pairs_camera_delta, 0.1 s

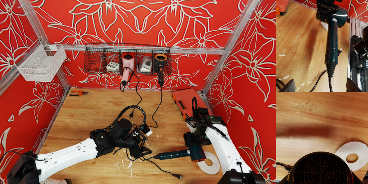R 297 278 753, 2 64 77, 99 -10 6, 73. L 45 260 682, 83 32 46, 24 54 -80, 69. Camera 876, 2 -68 -73

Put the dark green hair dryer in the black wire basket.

R: position x=+0 y=+0 z=+0 grip=-41 | L: position x=+36 y=+24 z=+5 rotation rx=+8.6 ry=+0.0 rz=+7.8 grip=-1
